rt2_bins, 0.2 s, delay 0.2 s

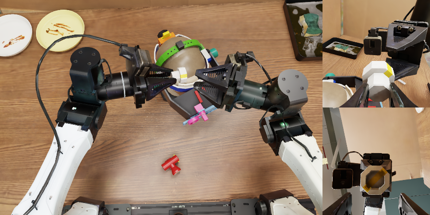R 295 -47 322, 31 95 2, -18 8 -98, 47. L 304 22 327, 19 -98 -11, -96 -21 17, 21. Camera 36 34 888, 33 1 -94, -3 -100 -3

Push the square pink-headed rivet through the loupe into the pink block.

0 141 108 125 117 114 110 125 128 128 128 128 128 128 255
